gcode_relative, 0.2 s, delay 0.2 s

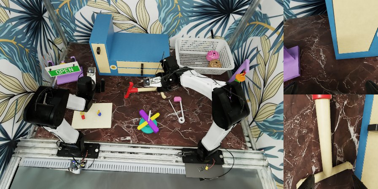R 352 -74 91, 34 36 -87, 90 15 42, 47. L 384 290 73, 91 7 -41, 2 -99 -14, 90. Camera -173 6 848, 52 0 -86, 4 -100 2

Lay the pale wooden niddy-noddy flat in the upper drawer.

T1 G91 G1 X0.0 Y0.0 Z0.0 A0.0 B0.0 C0.0 S45.9
